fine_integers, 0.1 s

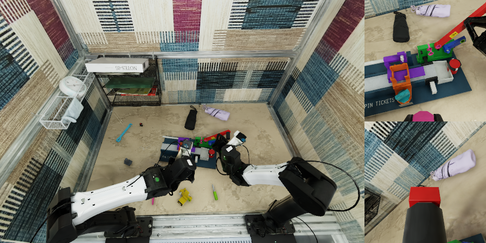R 366 -126 156, 98 1 -17, -12 -69 -71, 16. L 225 48 204, 76 -34 -55, -40 -92 0, 18. Camera -109 69 863, 63 0 -78, -2 -100 -1
36567,-12646,15592,-19185,8031,-15991,1587,22510,4757,20401,25514,-5343,13727,1777

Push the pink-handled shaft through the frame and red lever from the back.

36567,-12646,15591,-19186,8031,-15991,1052,22878,3743,21776,24570,-5199,14765,1198
